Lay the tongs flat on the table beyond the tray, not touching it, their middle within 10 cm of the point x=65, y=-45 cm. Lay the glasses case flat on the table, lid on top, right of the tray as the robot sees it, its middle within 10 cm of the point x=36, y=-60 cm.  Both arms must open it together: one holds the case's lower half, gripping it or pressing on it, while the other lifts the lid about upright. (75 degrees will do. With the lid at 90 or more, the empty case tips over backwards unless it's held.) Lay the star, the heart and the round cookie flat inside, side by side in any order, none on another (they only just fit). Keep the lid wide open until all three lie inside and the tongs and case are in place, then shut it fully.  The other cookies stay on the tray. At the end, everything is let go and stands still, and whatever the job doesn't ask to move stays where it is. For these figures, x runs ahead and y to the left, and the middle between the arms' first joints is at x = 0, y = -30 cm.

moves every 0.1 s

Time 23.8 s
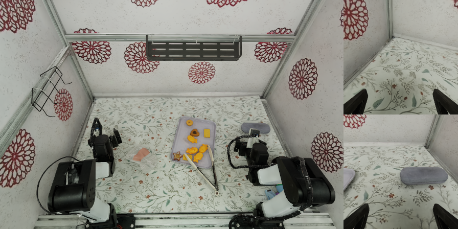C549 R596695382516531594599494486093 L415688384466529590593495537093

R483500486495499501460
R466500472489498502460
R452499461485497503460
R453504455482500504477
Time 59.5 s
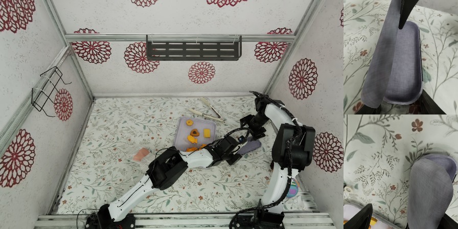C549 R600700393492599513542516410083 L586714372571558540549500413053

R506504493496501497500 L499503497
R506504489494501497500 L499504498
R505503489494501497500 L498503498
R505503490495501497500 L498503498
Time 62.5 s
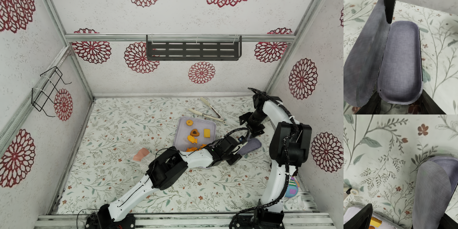C549 R599699395494599511540513409083 L586714371571558540548501412053

L498504498
L498503498
L498503498
R504479494502500500500 L499501499499498502514
R508458489504499499500 L500499500499498502509
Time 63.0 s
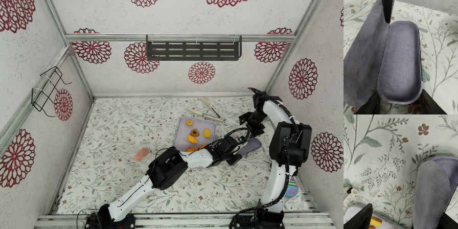C549 R599699396494599511540513409083 L586714371571558540548501412055

R498447486507490496495 L499475500499498501506
R487440484511480494495 L495450505500497500500
R489452487510482494490 L491435507501495499500
R493471489506487495490 L488420509502494497500
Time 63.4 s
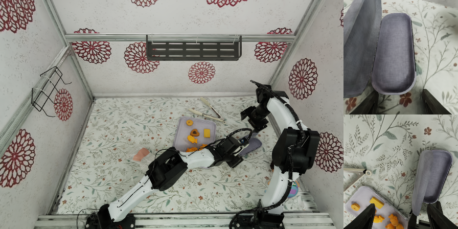C549 R596685394494598520550520416075 L586714368569563536546500411062

R500491491501494496490 L472407514503488494500
R504500491498497497490 L458393521506483491500
R504499492499498497490 L439396526508478489500
R504499492499498498490 L430404531511475487500
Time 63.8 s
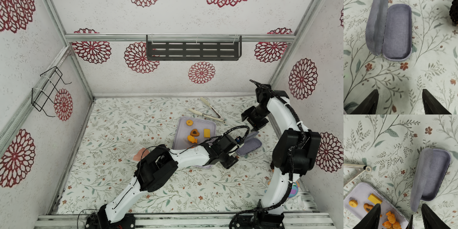C549 R596683392495598519555519418058 L570704361560572535551499414062

R503498494499499498490 L419421536512472487500
R503495496501500499493 L416433540513472486500
R502494499 L418436539514472485500
R502494499 L420434538516473484500
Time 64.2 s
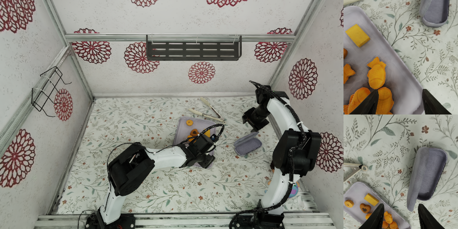C549 R596683391496598518556517419049 L540703362549575544566501425062

R472503495503489497500 L423430537517473483500
R442514489503478495500 L422431537518474484500
R417521484504469493500 L421434536518474485500
R408520487507465493500 L418440535518474486500
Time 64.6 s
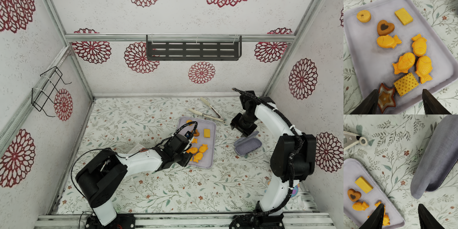C549 R582687385497599516570514430049 L516700363542573554578502437062

R414515491510466493500 L416444532517474487500
R420510494511468493500 L415447531517475489500
R420506494512468494500 L415448530517476490500
R419506493512467494500 L415450527517477491500
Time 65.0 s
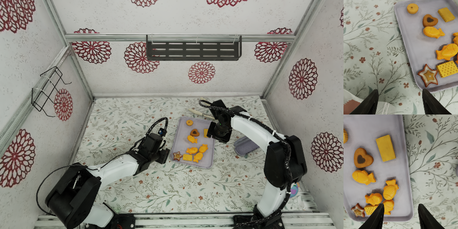C549 R549691377495597523594512469049 L485696367529571564591500458062

R418508490511467494500 L413455523516478493500
R417511490510467493500 L412459520516480495500
R415515492510466493500 L411461519515481497500
R411517496511466494500 L412462518515482499500
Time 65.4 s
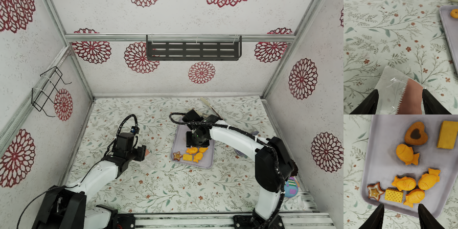C549 R523693370491595530599507508049 L456695368516569570598498480062

R430527498509471494500 L441462516515488500500
R451537498507475494500 L470462514515494501500
R475532502504485496500 L491462514515498501500
R489523506503493497500 L493462515515498501500
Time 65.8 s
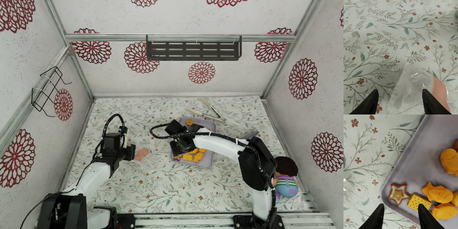C549 R508700367488594533595501533049 L446695368513569571599497484062

R494515507502497499500 L491461516516496501500
R495513506 L489461516516495501500
R496513505 L490463516515495501500
R497514503 L492471514512496501500
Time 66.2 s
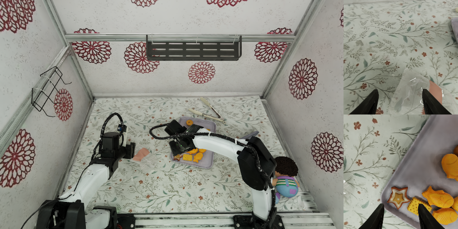C549 R507700368487593534594501534049 L447691370514564575599498484062

R498513502 L493481511508496501500
R499510501 L495487508505497501500
R500505501 L497492505503498500500
L498495502
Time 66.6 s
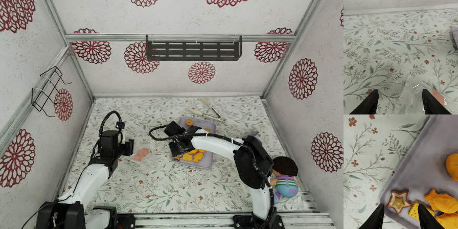C549 R507703369488593534594500534049 L445686372511559580599500487062

hold
hold
hold
L501502499
L501502499
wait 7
R499511500
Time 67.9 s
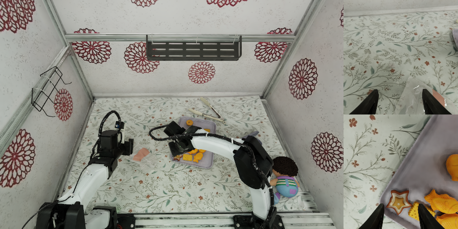C549 R507703369488593534594500534049 L445686373510559580599500487062

R498522500
R498528500
R498527501
R497518503
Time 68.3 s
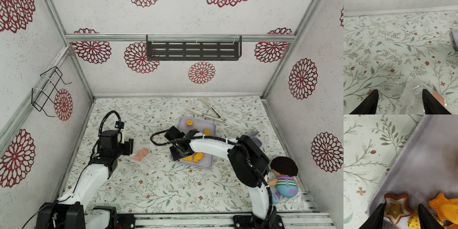C549 R508712368490594532594499534049 L445686373510559580599500487062

R495511504502501502500
R496508502
R499507501
R500507500
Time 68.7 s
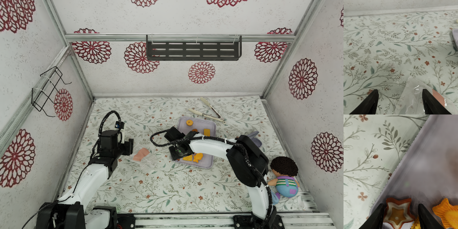C549 R507713369488593534594500534049 L445686373510559580599500487062

R500506499
R500504499
hold
hold
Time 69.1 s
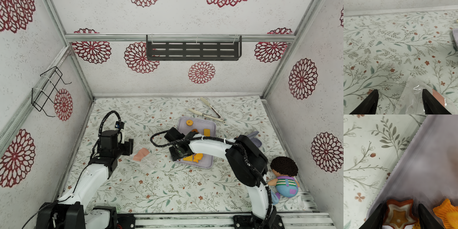C549 R507714369489594533594499534049 L445686372510559580599500487062

hold
hold
hold
R499501499500499500495
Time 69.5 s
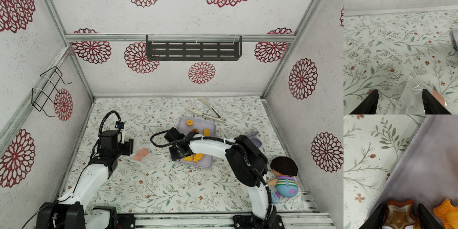C549 R507714369489593534594499533048 L445686372510559580599500487062

R499501499500499500495
R500501499500499500492
R501501500500500500492
R502501499499500500492
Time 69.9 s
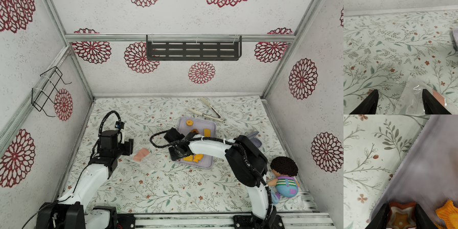C549 R506714369488593534594500534039 L445686372510559580599500487062

R503501499499500499492
R503501499499500499492
R503501499499500499495
R503501499499500499506
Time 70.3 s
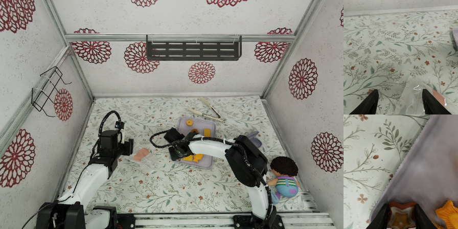C549 R506714369488593534594500534037 L445686372510559580599500487062

R503501499
R502501499
R502501498
R502501498
R502501498
R501501498
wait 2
R499481501500500501500
R497461501
R503435501501499504500
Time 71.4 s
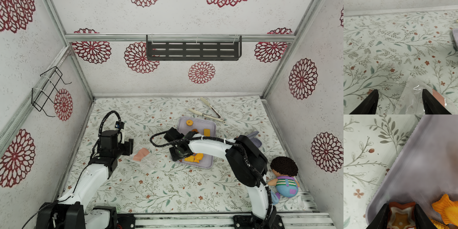C549 R508713367492595531594497534037 L445686372510559580599500487062

R503411503503498509500
R530421504504499512500
R555441504504500512500
R576469500502500510500
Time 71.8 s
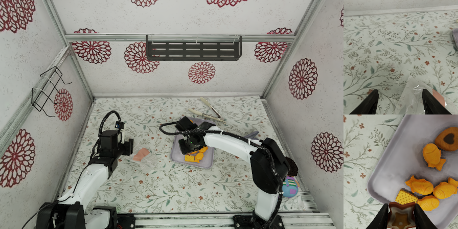C549 R522696366488595529595503531037 L445686372510559580599500487062

R578486499501498508500
R570484502503495510500
R564475506506493512500
R563469508509493513500
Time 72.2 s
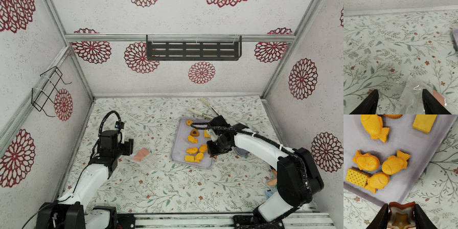C549 R552697364486596523596508526037 L445686372510559580599500487062

R564469507509492513500
R565473501507488511500
R564476497506484510500
R565482499508486509500
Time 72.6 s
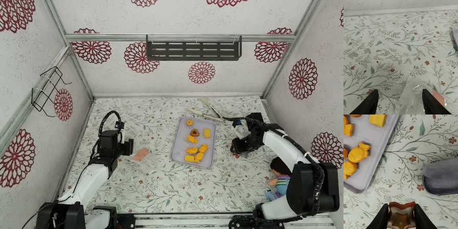C549 R576694364479595523596515525037 L445686372510559580599500487062

R566484503510489509500
R548498506509491508500
R529512507507491506500
R507509509507491504500
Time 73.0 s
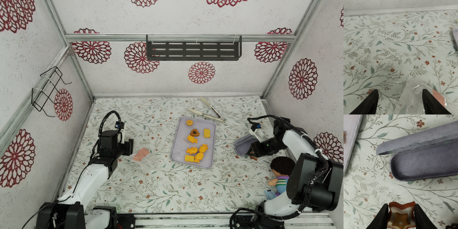C549 R596698361470593521593524527037 L445686372510559580599500487062

R499500510509493503500
R499490513510495502500
R500488514510497502500
R500488513509498501500
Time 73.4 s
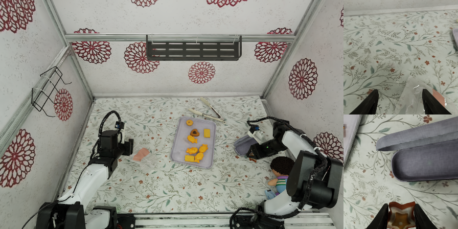C549 R596700361468593520592525531037 L445686372510559580599500487062

R500488513509499501500
R500489512508499501500
R500490509506500500500
R501491506505500500500
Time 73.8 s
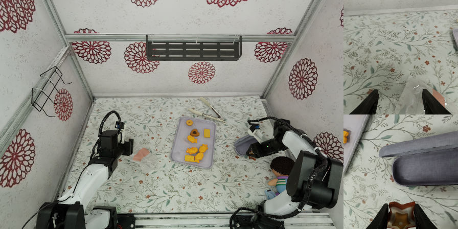C549 R596699363467591524591525533037 L445686372510559580599500487062

R501493504503500499500
R501495503
R501497502
hold
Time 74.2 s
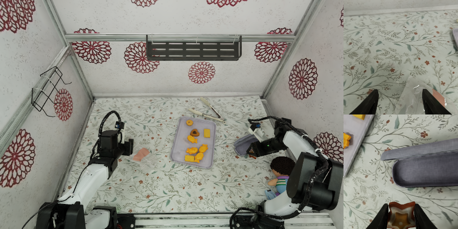C549 R596697364467590527591523534037 L445686372510559580599500487062

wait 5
R500501499
hold
hold
R501502499
hold
hold
hold
R497507510500499500500
R494512520501498500500
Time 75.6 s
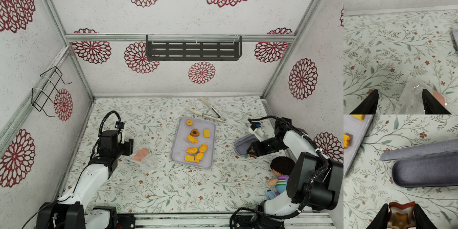C549 R596697364467591527591523534037 L445686372510559580599500487062

R492517529501497500500
R490520533501497500500
R491520531501497500500
R492520529
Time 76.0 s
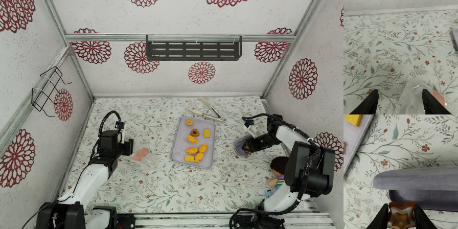C549 R593703373466591525590523537037 L445686372510559580599500487062

R494520522
R495520516
R496519511
R497518508
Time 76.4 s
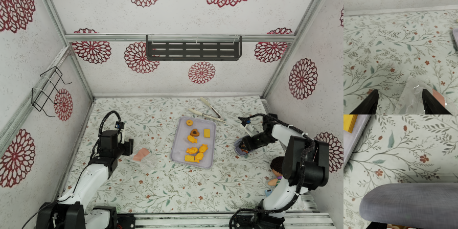C549 R592706377466590526590522538037 L445686372510559580599500487062

R497520503
R496522499498499501500
R495520497
R495516497
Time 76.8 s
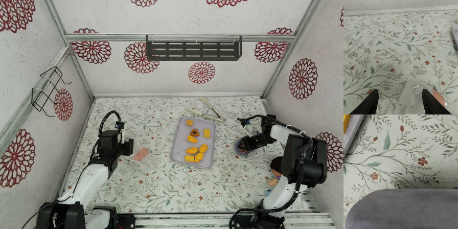C549 R592709379466590527590522538037 L445686372510559580599500487062

R495513496
R496511496
R495511496
R495511496
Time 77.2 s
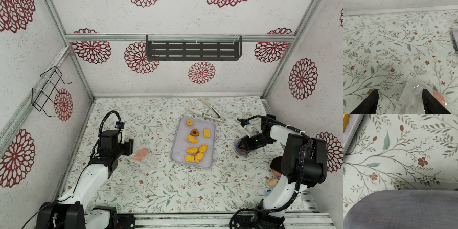C549 R592710379466590527590522538037 L445686372510559580599500487062

R496510496
R497507497
R499503499
hold
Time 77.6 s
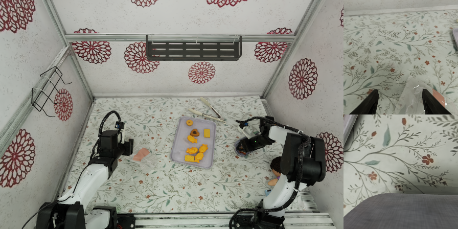C549 R591712378466591525589523538037 L445686372510559580599500487062

hold
hold
R499500500500500500514
R499500500500500500506
hold
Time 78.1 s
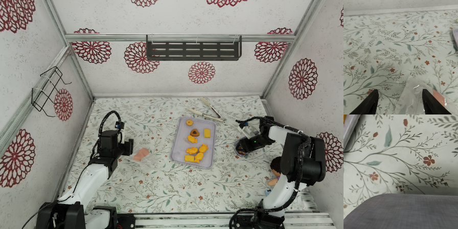C549 R591712378465590525589524539045 L445686372510559580599500487062

hold
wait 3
R504483498501500499500
R507465497502500498500
R513442488502507496500
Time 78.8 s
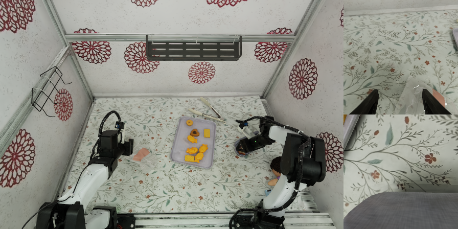C549 R591710376466591523589524538043 L445686372510559580599500487062

R519421481505514494500
R499427490504524492520
R477446501501531492520
R450480517497531494511
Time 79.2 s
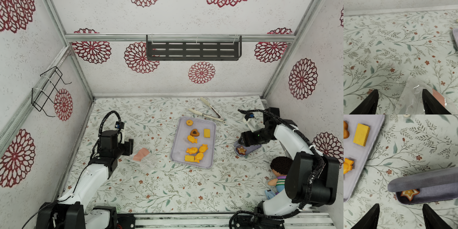C549 R586691375478592532596515523063 L445686372510559580599500487062

R438502526495531495500
R440506535498532494500
R443504543501532493500
R444497547504532492500
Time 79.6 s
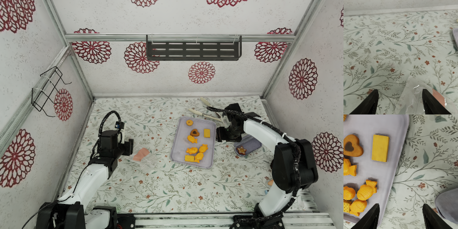C549 R561696382490596527600509503063 L445686372510559580599500487062

R443494547506531492500
R441495548506529493500
R440498547506528493500
R457511535505524493500
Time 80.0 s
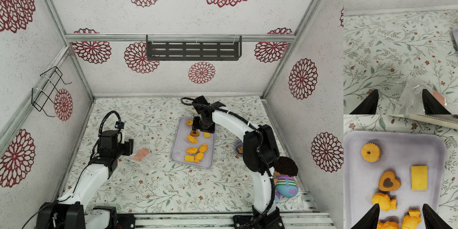C549 R536698398501594533598505482063 L445686372510559580599500487062

R475522521503521493500
R499518506500516494500
R508505505501511495500
R510492507503507497500
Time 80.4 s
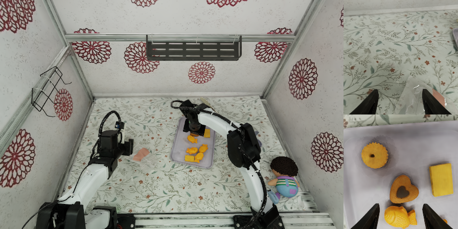C549 R531706399510595530596499471063 L445686372510559580599500487062

R508487509505505498500
R507488509504503498500
R507489508504503498500
R506490507503502499500
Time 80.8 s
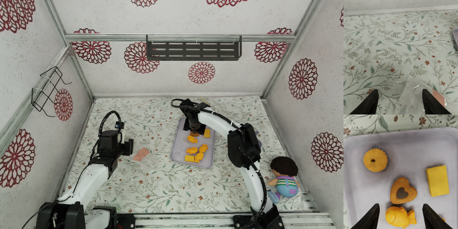C549 R531705400511594532595499469063 L445686372510559580599500487062

R505494504
R505496502
R503497501
R501497501
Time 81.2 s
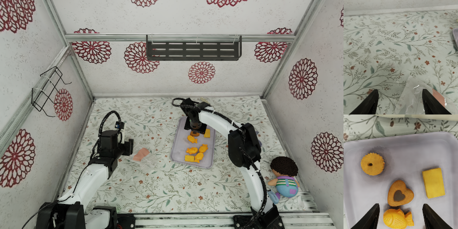C549 R533704401513594533594498467063 L445686372510559580599500487062

R499497500
R499497500
R499497500
R499497500
R499497500
R499497500
R499498500
R499498500
R499498500
R499498500
R499498500
R499498500
R499498500
R499498500
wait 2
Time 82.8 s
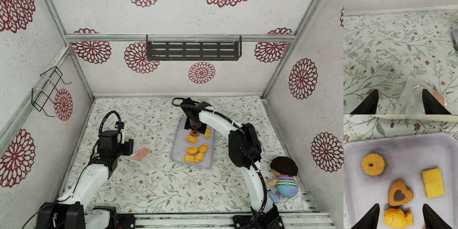C549 R533703401513594533594499467063 L445686372510559580599500487062

hold
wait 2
R499512502
R499523504501500500500
R500529503
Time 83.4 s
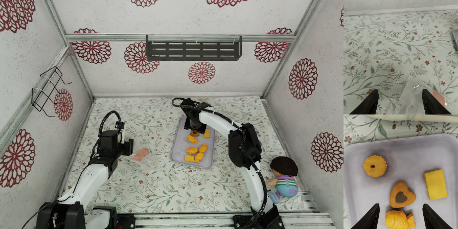C549 R532705402512593534594500467063 L445686372510559580599500487062

R501532501
R501528501
R501526501
R502522499
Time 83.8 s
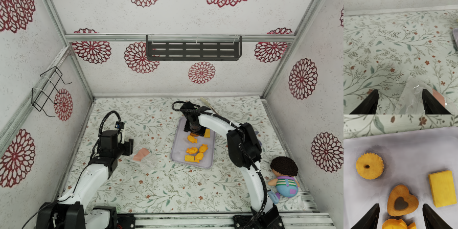C549 R532710402511593535594501467063 L445686372510559580599500487062

R502519499498500498500
R502516499497500498500
R502515498497500498500
R502515498497500498500
R502515498497500498500
R502515498497500498500
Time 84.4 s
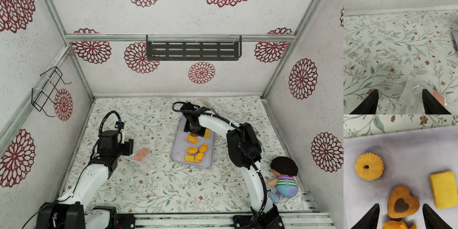C549 R532710402511593536594502467063 L445686372510559580599500487062

R502514498497500498500
R502511499
R501505500
hold
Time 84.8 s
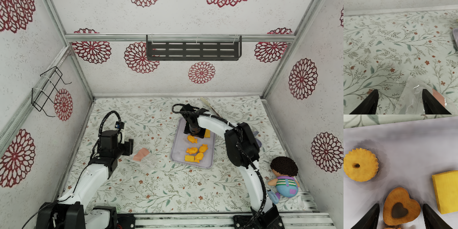C549 R533714402512593533594499467063 L445686372510559580599500487062

hold
R500499500500500500495
R500500500500500500495
R501500500500500500492
R501500500500500500492
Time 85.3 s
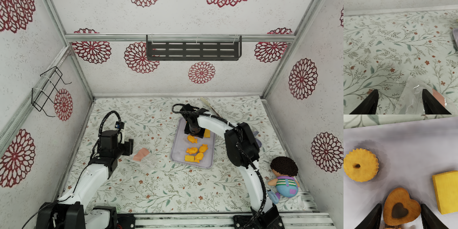C549 R532714402512593533594499467054 L445686372510559580599500487062

R500500500500500500492
R500500500500500500492
R500500500500500500492
R500500500500500500492
